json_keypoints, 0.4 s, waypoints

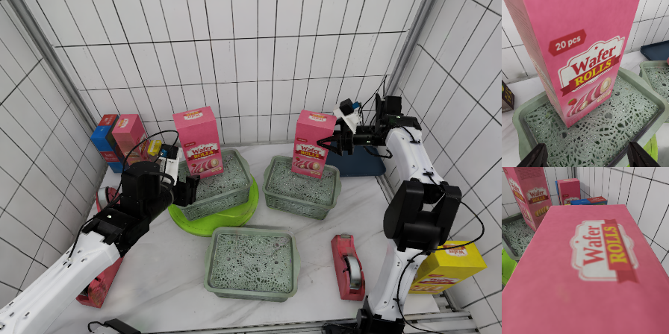R 483 -256 281, 39 87 -29, 91 -41 -1, 61. L 357 147 277, 85 -31 -43, -34 -94 0, 64. Camera -94 -15 818, 66 -2 -75, -6 -100 -2
{"right": {"points": [435.7, -360.8, 316.3, 446.0, -239.5, 281.5, 519.4, -272.9, 280.4]}, "left": {"points": [255.7, 184.1, 328.5, 342.9, 107.3, 276.7, 372.1, 186.6, 277.0]}}

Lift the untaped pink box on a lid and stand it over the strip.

{"right": {"points": [435.3, -356.4, 309.5, 447.4, -236.3, 277.0, 512.0, -263.8, 275.3]}, "left": {"points": [270.3, 231.0, 311.3, 358.6, 152.2, 261.1, 388.5, 238.9, 261.6]}}
